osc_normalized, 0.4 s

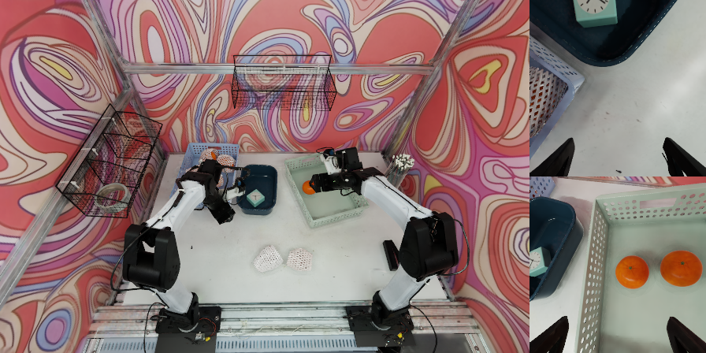R 435 -160 158, 54 33 -77, 30 -93 -19, 86. L 332 212 123, 18 -17 -97, -81 -58 -5, 83. Camera -130 63 885, 63 0 -77, -1 -100 0

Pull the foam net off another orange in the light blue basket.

[-0.263, 0.193, 0.183, 0.100, -0.463, 0.645, -0.93, 0.571, 0.386, 0.044, -0.111, -0.084, 0.083, -0.83]
